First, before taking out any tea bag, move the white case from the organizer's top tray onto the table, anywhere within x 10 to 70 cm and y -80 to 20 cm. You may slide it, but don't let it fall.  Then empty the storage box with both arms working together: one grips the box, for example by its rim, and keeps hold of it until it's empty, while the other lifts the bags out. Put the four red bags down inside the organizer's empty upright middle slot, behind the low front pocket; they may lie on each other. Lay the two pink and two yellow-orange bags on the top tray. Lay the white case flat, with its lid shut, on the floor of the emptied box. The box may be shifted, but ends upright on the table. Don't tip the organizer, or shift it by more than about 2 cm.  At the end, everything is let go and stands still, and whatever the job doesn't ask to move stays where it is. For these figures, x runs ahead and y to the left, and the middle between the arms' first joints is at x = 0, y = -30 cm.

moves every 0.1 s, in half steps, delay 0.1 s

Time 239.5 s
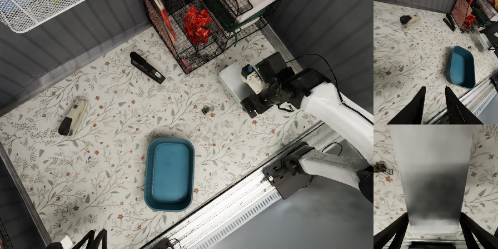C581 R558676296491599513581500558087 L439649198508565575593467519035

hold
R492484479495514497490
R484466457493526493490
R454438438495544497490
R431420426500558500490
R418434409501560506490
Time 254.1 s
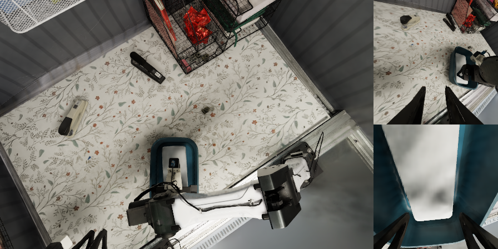C581 R489680219506600504600494499088 L439649198508565575593467519035

R500388504495486511500
R491382506494478517500
R517380525493468522500
R545378542493460522500
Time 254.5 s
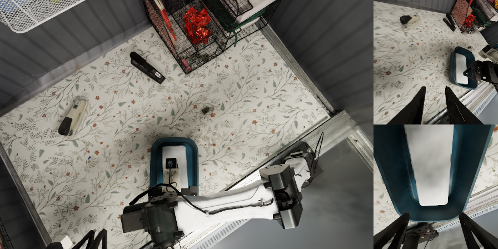C581 R488667219501600503600498507088 L439649198508565575593467519035

R583394564496454514500
R594412568497448512500
R600440570498450503500
R598458566497452501500
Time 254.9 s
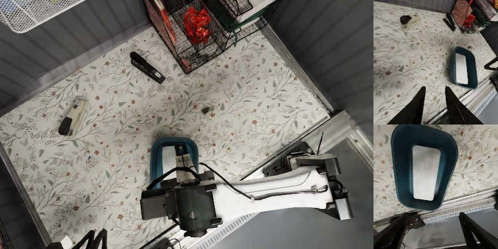C581 R503654231498600502596501527088 L439649198508565575593467519035

R577470555497464501500
R560476544496474502500
R529480521495482504500
R511484505494488506500
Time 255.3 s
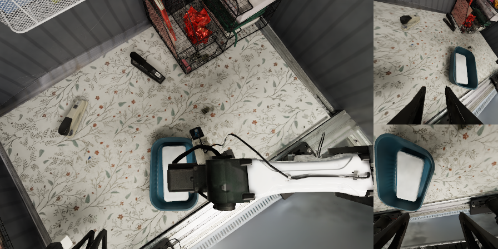C581 R515651241501600503592498538087 L439649198508565575593467519035

R499486494494492506500
R498486492496494507500
R498486492496496507500
R498486492495498508500
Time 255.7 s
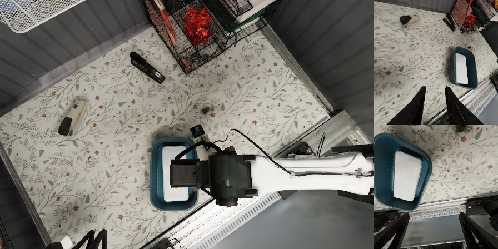C581 R515651241501600502591498541087 L439649198508565575593467519035

R497488493495498508500
R496488495496498507500
R495494497
R496500500
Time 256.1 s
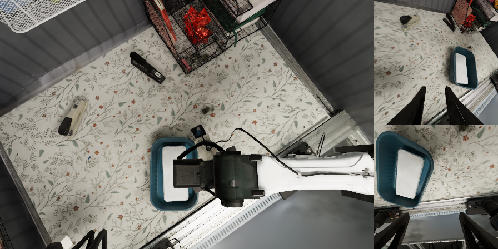C581 R516650240499600500591501542087 L439649198508565575593467519035

R496500500
hold
hold
hold
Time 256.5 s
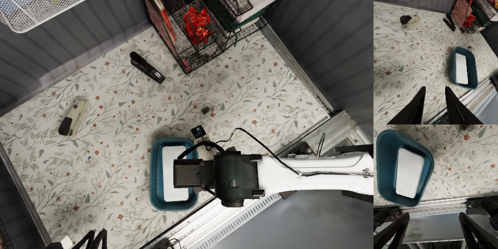C581 R515650240499600500591501542087 L439649198508565575593467519035

hold
hold
hold
hold
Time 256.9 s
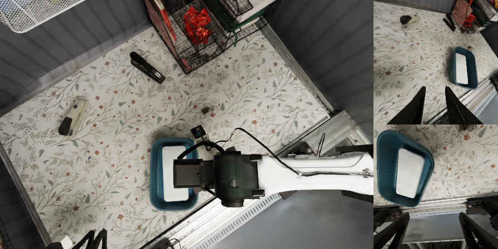C581 R515650240499600500591501542087 L439649198508565575593467519035

hold
hold
hold
hold
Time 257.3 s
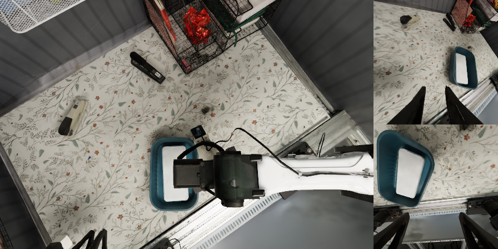C581 R515650240499600500591501542087 L439649198508565575593467519035

hold
hold
hold
hold
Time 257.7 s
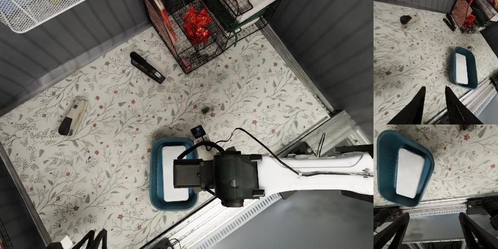C581 R515650240499600500591501542087 L439649198508565575593467519035

done
